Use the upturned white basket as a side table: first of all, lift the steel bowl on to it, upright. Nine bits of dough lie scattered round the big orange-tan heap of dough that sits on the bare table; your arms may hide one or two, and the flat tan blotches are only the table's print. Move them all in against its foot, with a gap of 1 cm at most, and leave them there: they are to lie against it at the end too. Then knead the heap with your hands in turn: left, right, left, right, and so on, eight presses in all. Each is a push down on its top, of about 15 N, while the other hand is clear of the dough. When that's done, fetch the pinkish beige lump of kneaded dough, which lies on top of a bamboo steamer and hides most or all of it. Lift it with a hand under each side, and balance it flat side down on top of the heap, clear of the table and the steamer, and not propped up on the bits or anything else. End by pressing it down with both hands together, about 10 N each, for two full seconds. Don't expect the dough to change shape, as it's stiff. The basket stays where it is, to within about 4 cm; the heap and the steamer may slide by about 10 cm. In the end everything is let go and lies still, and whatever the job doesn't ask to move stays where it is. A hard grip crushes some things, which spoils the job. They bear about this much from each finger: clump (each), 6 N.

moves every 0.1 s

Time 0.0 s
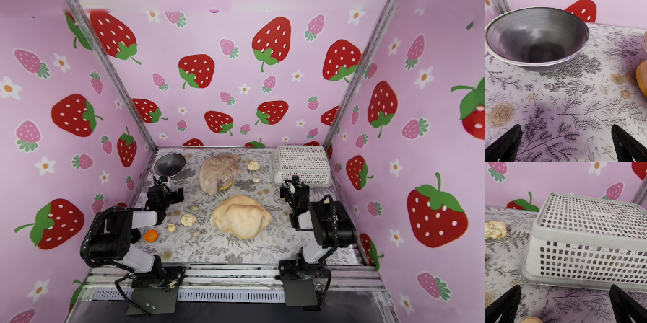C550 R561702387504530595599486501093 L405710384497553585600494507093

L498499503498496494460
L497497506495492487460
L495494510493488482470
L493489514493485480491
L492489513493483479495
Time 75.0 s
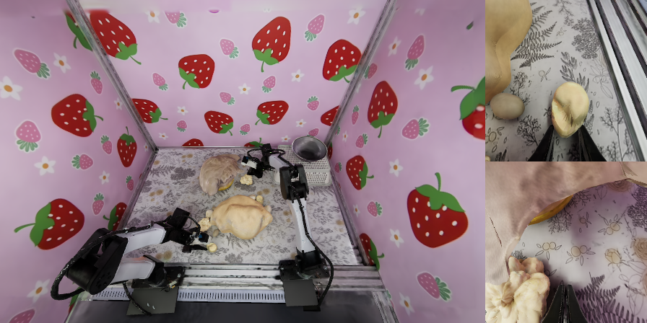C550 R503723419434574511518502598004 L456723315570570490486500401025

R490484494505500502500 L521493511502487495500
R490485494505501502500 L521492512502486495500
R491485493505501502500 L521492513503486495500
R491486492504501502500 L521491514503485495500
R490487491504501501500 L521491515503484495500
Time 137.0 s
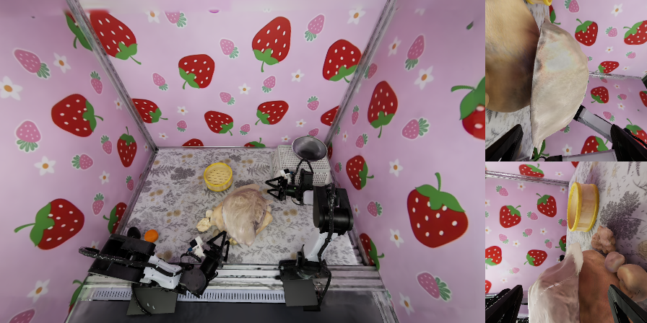C550 R527694377405515529517598505089 L481685314547505588495401509092

R506469490497502497500 L478486498499493507500
R498460490497500497500 L489477509499502509500
R495456490497499497500 L498480516499511513500
R490460484495498497495 L506490521498519518500
R486465479493497496495 L515497519498526520500
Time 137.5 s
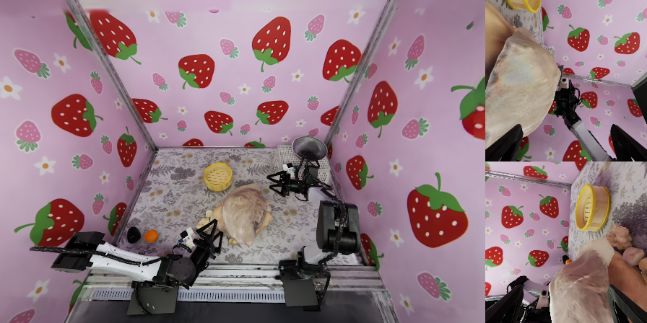C550 R526679374406519529521598506087 L476669321548506587489401513092

R483469474492497495495 L521503515497531522495
R482470472492497494495 L525508512496535522495
R481472470492497493495 L527509509495537521495
R480474470492498492495 L527508506494538519495
R480476469492498492495 L527506503494539518495
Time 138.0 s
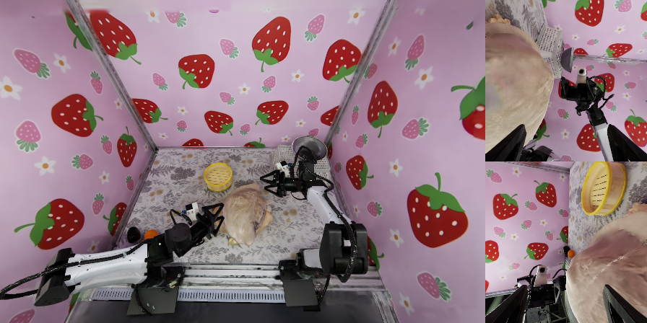C550 R518668365407528522529596503078 L480665334569518570510402516084

R480477469492498491495 L527504502494539516495
R480479469491498491495 L526504502494539515495
R480481468491499491495 L525503501493539514495
R482495469491499491495 L522502501494538513495
R484507471492500491495 L520500501495538512495
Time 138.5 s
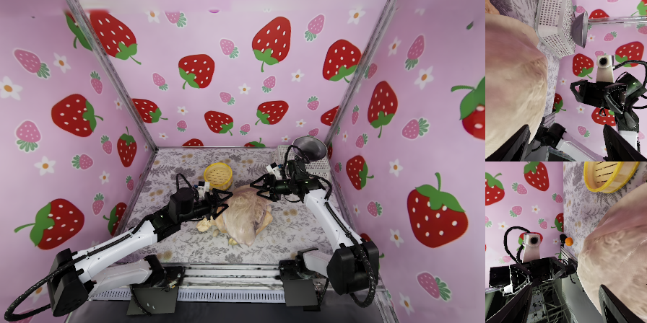C550 R508662353409539514540592501069 L486661344585533541530406513075

R491519481493502493495 L517504499495535511495
R496527488494503495495 L514507497495531510495
R500529494495503497495 L510510494495527508495
R500518498498502499495 L506510491496520506495
R500504500501501500495 L503514491496516505495
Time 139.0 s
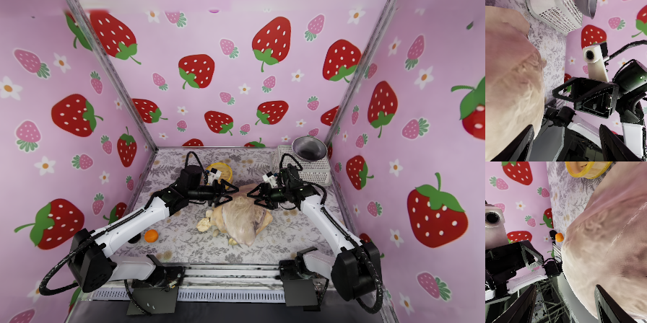C550 R506671348412546512546589494060 L491661347589542516542409504067

R500498501502501501495 L502516492496513504495
R500498500501501501495 L502517496496511504495
R500498499500501501495 L502516498496509503495
R500499498500501501495 L502514498496508503495
R500499497500500501495 L502512498496508502495
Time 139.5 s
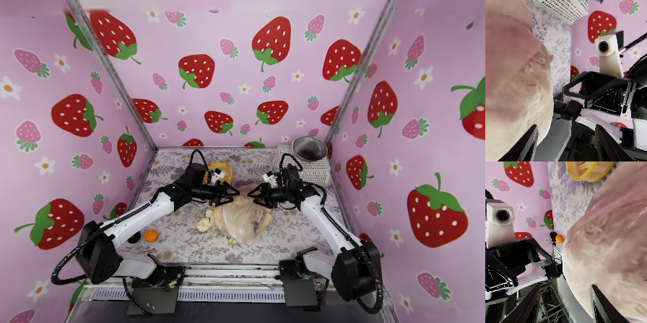C550 R506671349412546513545589495051 L491665348589545507546411500058

R500498498500500501495 L502512499496508502495
R500498499500500500495 L502511498496507502495
R500499499499500500495 L501509496496505501495
R500499499500500500495 L500506495496504501495
R500499499500500500495 L500505495495503501495
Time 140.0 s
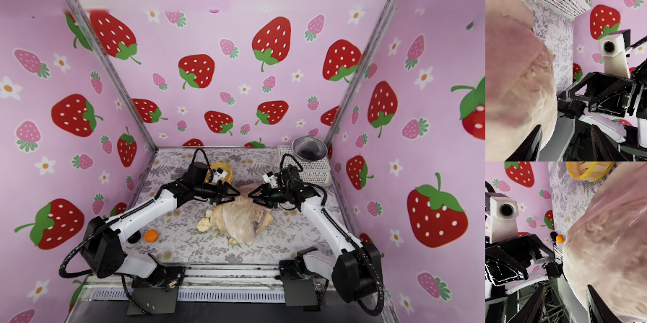C550 R506670348412545513545589495042 L492667349588546504547412497050

R500499499500500500495 L500505495495503501495
R500500500500500500495 L500505496495503501495
R500500500499500500495 L500504496496502500495
R500501500499500500495 L500504497497501500495
R500500500500500500495 L500502498498501500495
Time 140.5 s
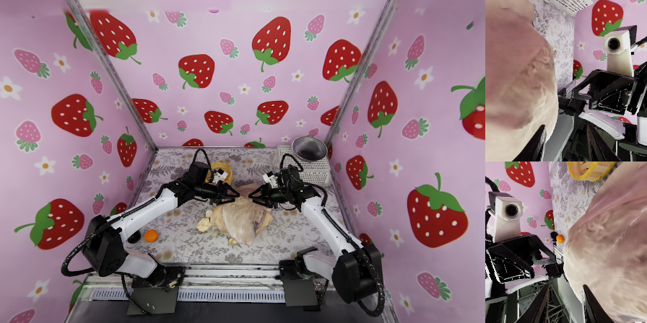C550 R506670348412545513545589495034 L492668348588547500547412499041

R500501500500500500495 L500502499498500500495
R500501500500500500495 L500502500499500501495
R500500500500500500495 L500501500500499500495
R500500500500500500495 L500500500500499500495
R500500500500500500495 L500500501500499500495
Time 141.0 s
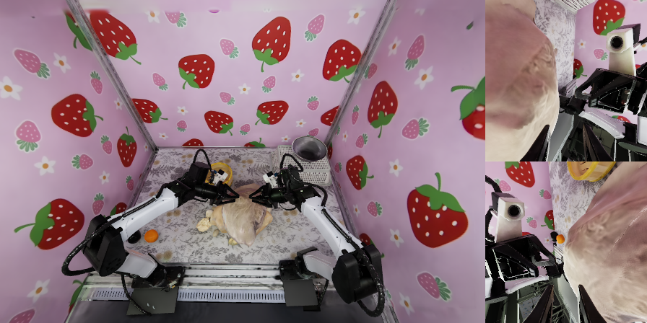C550 R506670348412545513545589495025 L492668347588547499547412500033

R500500500500500500495 L500500501500499500495
R500501500500500500495 L500500501500499500495
R500501500500500500495 L500500501500500500495
R500500500500500500495 L500500501501500500495
R500500500500500500495 L500500501501500500495
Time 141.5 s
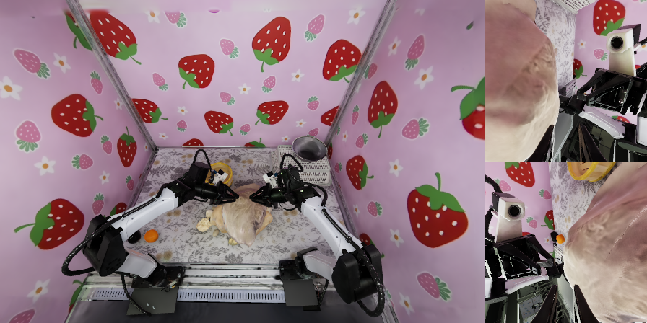C550 R506670348412545513545589495016 L492668347588547499547412501025

R500500500500500500495 L500500501501500500495
R500501500500500500495 L500500501501500500495
R500501500500500500495 L500500501501500500495
R500500500500500500495 L500500501501500500495
L500500501501500500495
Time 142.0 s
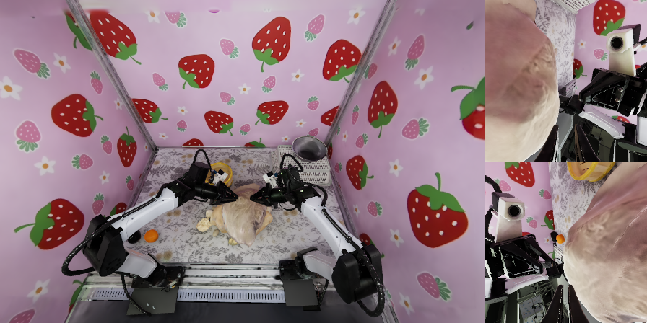C550 R506670348412545513545589495004 L492668347588547499547412501016

L500500501501500500495
L500500501501500500495
L500500500501500500495
L500500501500500500495
hold
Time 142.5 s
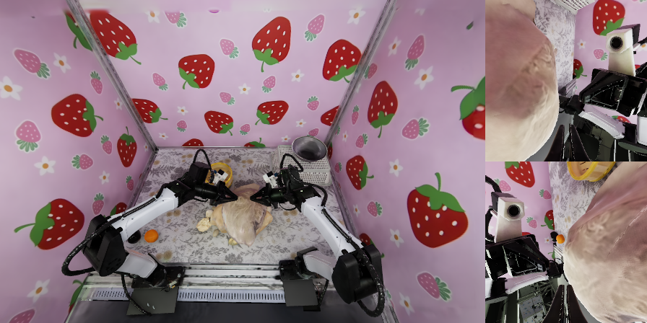C550 R506670348412545513545589495003 L492668347588547499547412500004

hold
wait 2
R498508500499500498500 L502507500500500502500
R496516501499500495500 L505514500500500505500
R494523502498500493500 L507520500500499507500
R493527504498501492500 L507523500500499508500
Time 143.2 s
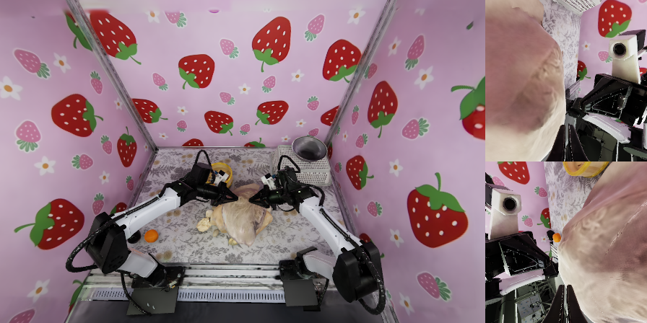C550 R504674347413549511548587495003 L493672348586550500550414501003

R498525505498502492500 L504521497499499508500
R502522504497503493500 L499520496498499507500
R505518504497503493500 L496520494496499508500
R505519502496503493500 L494523492494499509500
R505520500495503493500 L493527490492499510500
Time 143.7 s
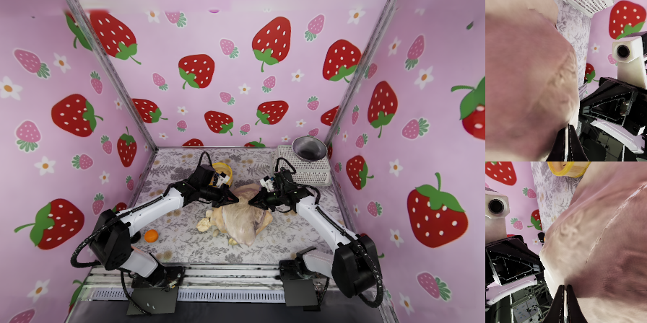C550 R504679348417554512553584492003 L493677349583556501556417502003

R506523498494503492500 L493528489492499510500
R508528497493504490500 L491531488491498511500
R509532496491504489500 L490536487490498513500
R509531495491504490500 L490535487490498513500
R509530496491504490500 L490534487490498513500
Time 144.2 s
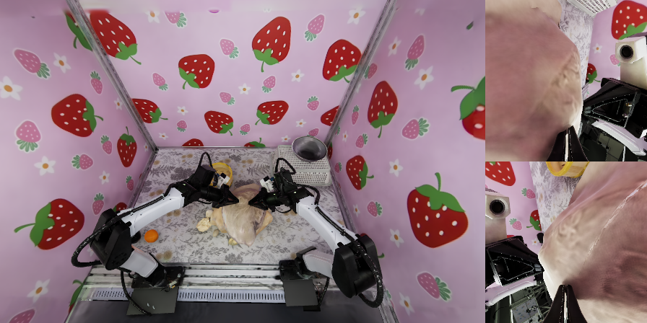C550 R504680348417555512554584492003 L493678349582557502557418502003

R509530496491503490500 L490534487490498512500
R509529495491503490500 L490533486490499512500
R509529495492503490500 L490533486490499512500
R509529495492503490500 L490533486490499512500
R509529495492503490500 L490532487490499511500
R509528496492503490500 L490531487490499511500
R511534493490504488500 L486539485488498514500
R514540491487505486500 L483547483486497516500
R514540491488505486500 L483546483486497516500
R514539491488504486500 L483546483486497516505
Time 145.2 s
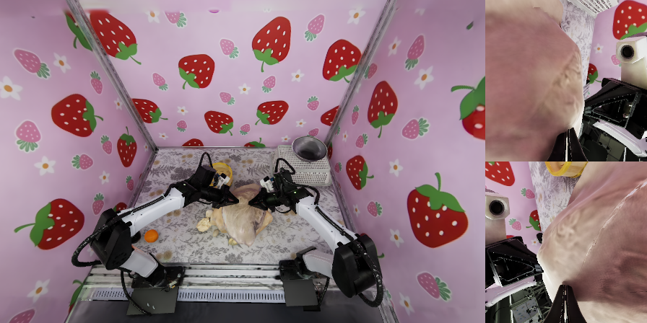C550 R504680348417555512554584491002 L493678349582557502557418502002

R514538491488504486500 L483546483486497516505
R514537491488504487500 L484545484486497516505
R514536491489504487500 L484545484487497516500
R514536491489504487500 L484545484487497515500
R514537490488504487500 L484545484487497515500
R514537490488504487500 L484545484486497515500
R514537490488504487500 L483545483486498516500
R514537490488504487500 L483545483486498516500
R514537490489504487500 L484545484486498516500
R514537490488504487500 L484545484486498515500
R514537490488504487500 L484545484486497515500
R514536490488504487500 L484545484487497515500
R514537490488504487500 L483545484487497515500
R514536490488504487500 L483545483486497516500
R514536491488504487500 L483545483486497516500
R514537490488504487500 L483545483486497516500
R514536491489504487500 L483545484486497515500
R514536491489504487500 L483545484486498515500
R514537490488504487500 L484545483486498515500
R514537490488504487500 L484545484486498515500
R514537490488504487500 L483545484486497515500
R514537490488504487500 L483545483486497515500
R514536490488504487500 L483545484486497516500
R514537490488504487500 L483545484486497516500
R511528493491503490500 L487534486489498512500
R508519495494502493500 L490523488491499508500
R506511497496501496500 L493512490494500504500
R503504499498500498500 L496503491496501501500
R500497501500499501500 L499492493498502497500
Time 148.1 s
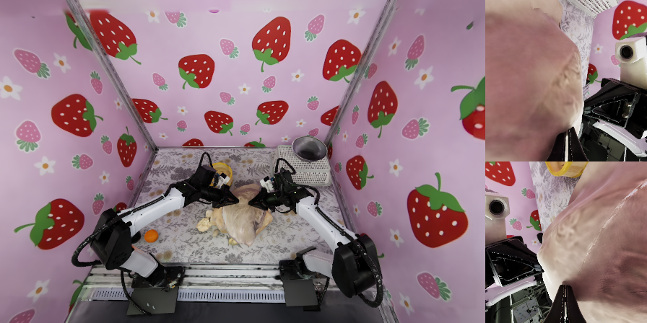C550 R504680348417554512554584491002 L493678349582557502557418502003

R498489503503499504500 L502482496501503494500
R502477503503499507500 L498471496501503490500
R507464502504499510500 L494459496501502487500
R511454507505503512500 L489450492501503484500
R515446512506506513500 L484442490502503482500
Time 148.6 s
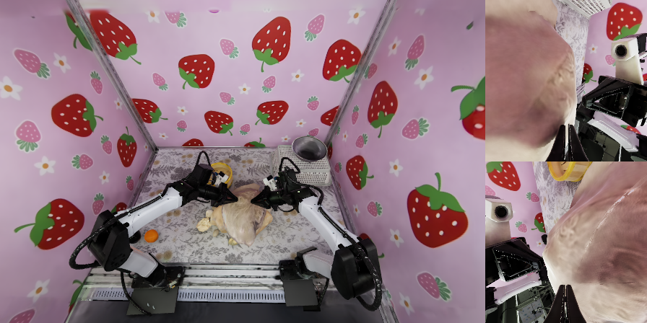C550 R507676349415551515550586488002 L491674349585553502553415503003

R514451520507512511521 L477449482502503484520
R514461527506516508521 L472461475501504488520
R515471532505520505531 L468474470500505491531
R517475539505524503520 L467480469501505493521
R520477543506526502531 L467484468502505494531
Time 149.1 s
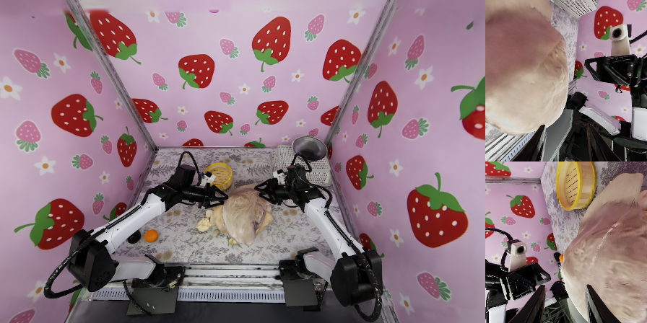C550 R513670358419548534543588478047 L479667344588547504547412504047

R521477544506528501521 L467485468502506495521
R522477545506528501528 L467485468502506495528
R523477546506529501518 L467486468502506495518
R524476547507529501510 L468489465502506495510
R524475549507529501500 L469489464502506495500
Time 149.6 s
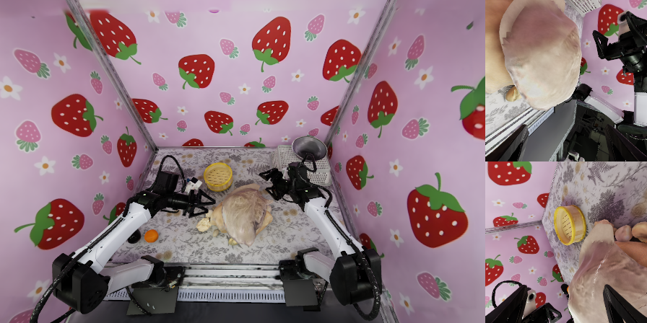C550 R521671371436552557536585463080 L465667337588548504548412504080

R518473539508522501500 L480488471501506494500
R516469537509520502500 L490488478501506494500
R515467535510519502500 L499488483501506494500
R513467535510518502500 L501487487502505493500
R509469528510513502500 L502486489502504493500
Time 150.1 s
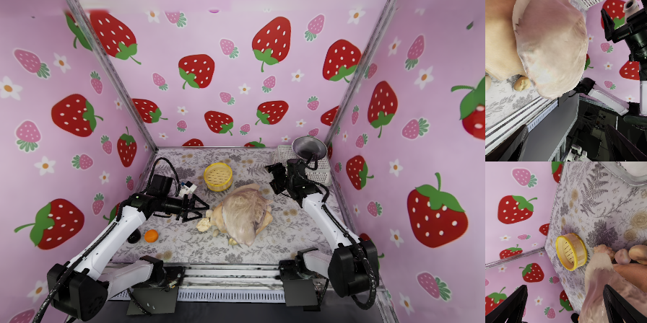C550 R526671380452555569529584454080 L461668332587549502549413503080

R508469525510511502500 L502485490502504493500
R507468523510510502500 L501486492502503494500
R506468524510510502500 L501489495501502495500
R505467523510509502500 L501493498500501497500
R505468522510508503500 L501496499
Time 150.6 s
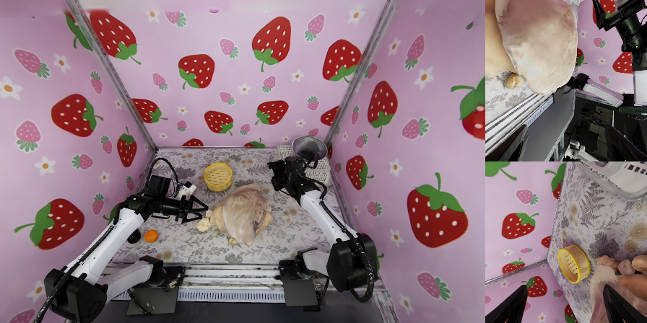C550 R529671384461556574525583450080 L461665330590544500544410501080

R505468521510508503500
R505468521510508503500
R504468519510506502500
R502468517510504502500
R500469514510503502500
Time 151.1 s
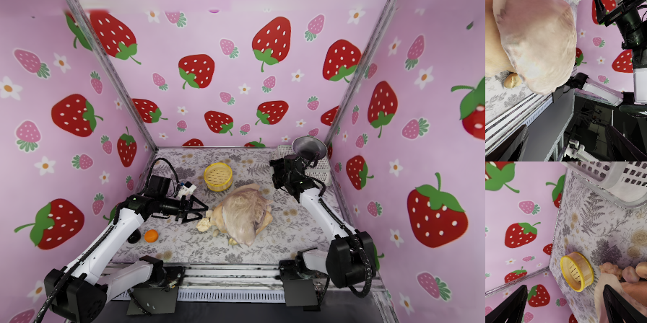C550 R531671387467556576522583449080 L461664330590543500543410501080

R499470513510502503500
R499470512510501503500
R499470512510501503500
R499473511509501502500
R500482507506501502500
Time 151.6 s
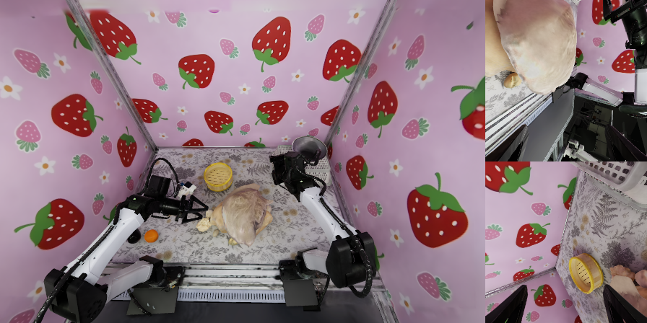C550 R530665390466550580520587455080 L461664330590543500543410501080

R500492503
hold
hold
hold
hold
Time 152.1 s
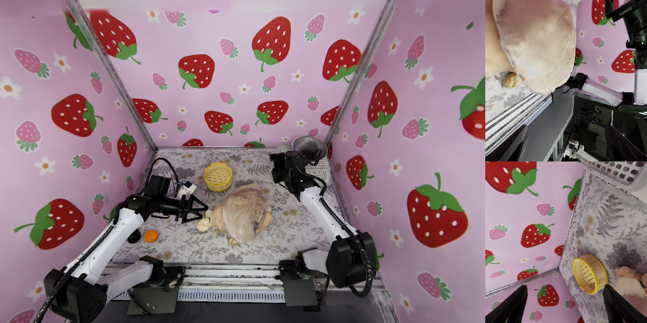C550 R530663390466548581519588456080 L461664330590543500543410501080

hold
hold
hold
hold
hold
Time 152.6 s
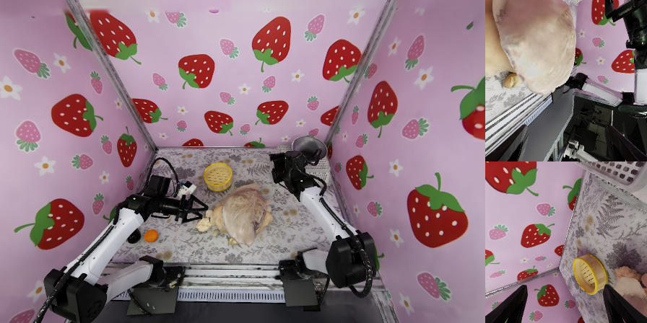C550 R530663390466548581519588456080 L461664330590543500543410501080

hold
hold
hold
hold
hold
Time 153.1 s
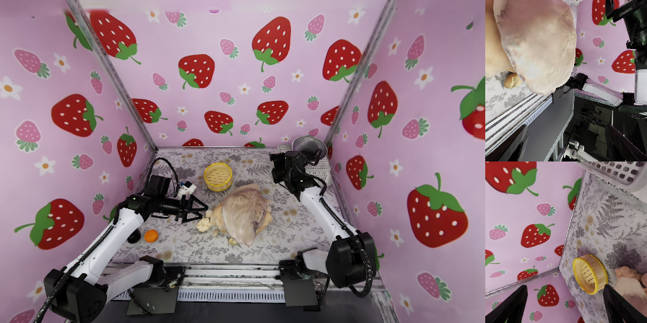C550 R530663390466548581519588456080 L461664330590544500544410501080

done
